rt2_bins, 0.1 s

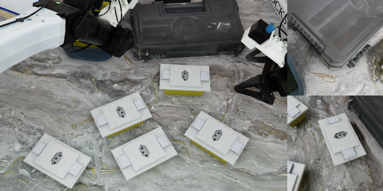R 317 -223 163, 32 69 -65, 91 -42 -1, 85. L 449 46 124, 47 -46 -75, -66 -75 4, 50. Camera -110 3 746, 54 -1 -84, -1 -100 1

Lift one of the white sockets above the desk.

0 128 128 128 128 128 128 11 125 124 127 123 125 115 89
